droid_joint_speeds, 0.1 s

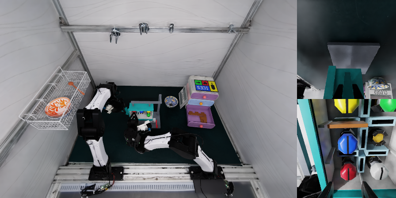R joints 73 131 83 44 73 95, 306 147 179, 100 -1 -2, -2 3 -100, 40. L joints -2 111 97 -76 25 -91, 363 225 144, -2 -42 -91, 100 -1 -2, 10. Camera -125 64 865, 64 -2 -76, -1 -100 1

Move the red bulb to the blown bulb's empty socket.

[0.00, 0.00, 0.01, 0.00, 0.00, -0.01, 0.55, 0.00, 0.00, 0.00, 0.00, 0.00, 0.00, 1.00]
